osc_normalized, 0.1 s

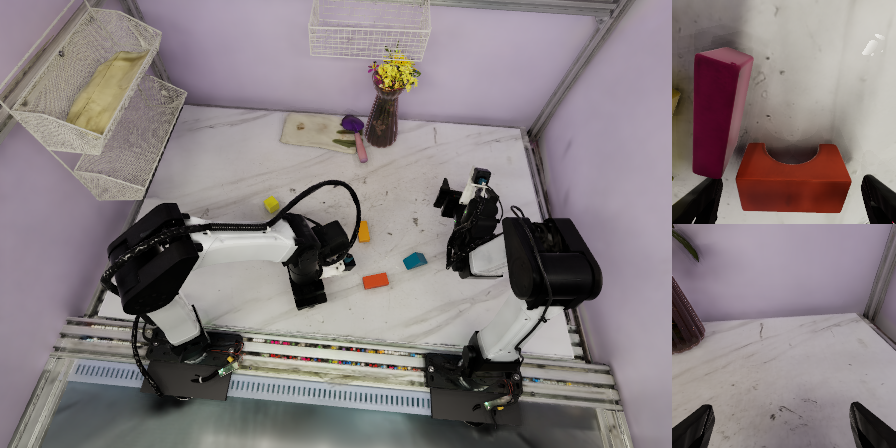R 427 -292 109, 98 -9 -18, -9 -100 -1, 91. L 155 76 28, 0 0 -100, -93 -38 0, 86. Camera -129 -6 832, 50 3 -87, 9 -100 2

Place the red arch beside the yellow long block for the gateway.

[0.000, 0.000, 0.000, 0.000, 0.000, 0.000, -1.00, 0.000, 0.001, 0.003, 0.000, 0.000, 0.000, -0.88]
